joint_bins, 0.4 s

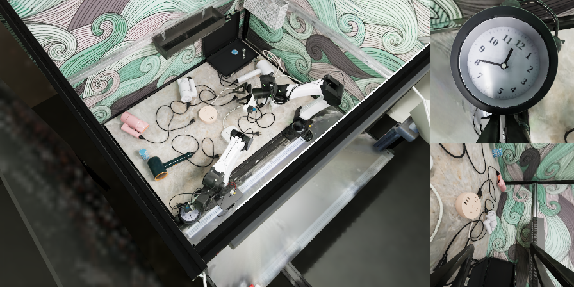R joints 30 69 31 20 -17 -95, 304 -72 198, 65 71 -28, 19 20 96, 89. L joints 109 36 31 -69 8 25, -17 427 88, 4 31 -95, 99 -14 -1, 6. Camera -303 601 1401, 34 -30 -89, -64 -77 1

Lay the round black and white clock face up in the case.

128 128 128 128 128 128 247 128 128 128 128 128 128 0
